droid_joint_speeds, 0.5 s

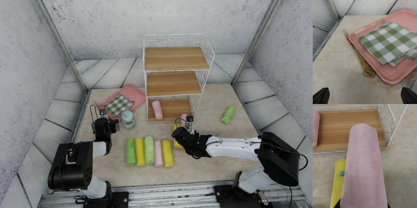R joints 53 88 44 -12 44 46, 296 -106 92, 79 -10 -60, -12 -99 0, 35. L joints 2 89 26 36 -11 1, 393 348 85, 87 21 -44, 19 -98 -10, 93. Camera -117 77 830, 64 -3 -76, -6 -100 0

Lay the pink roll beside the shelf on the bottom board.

[0.02, 0.07, 0.10, -0.05, 0.03, 0.05, 1.00, 0.00, 0.00, 0.00, 0.00, 0.00, 0.00, 0.00]
